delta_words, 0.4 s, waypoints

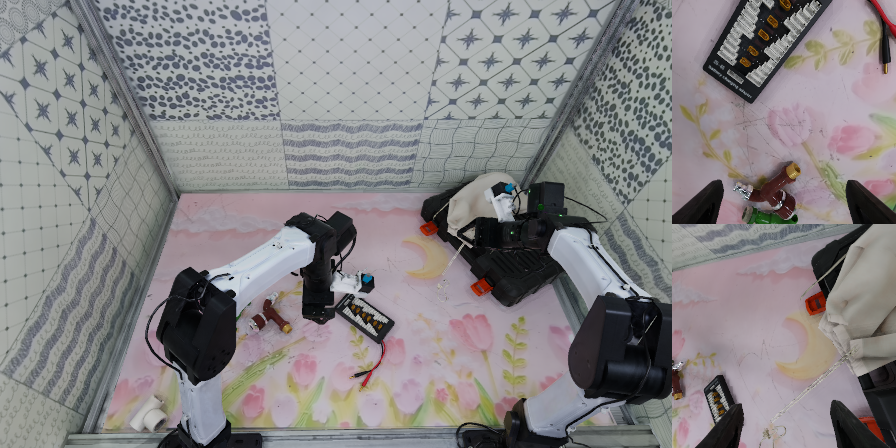R 324 693 544, -49 70 53, 87 45 22, 62. L -31 760 404, 4 100 -1, 1 -1 -100, 86. Camera 883, 0 77 64, 100 0 0

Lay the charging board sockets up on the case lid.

R left 130 down 17 near 58 tipnear 3 ccw 20 tipright 17 open 1 L left 94 up 11 away 4 tipaway 2 ccw 29 tipright 5 open 1
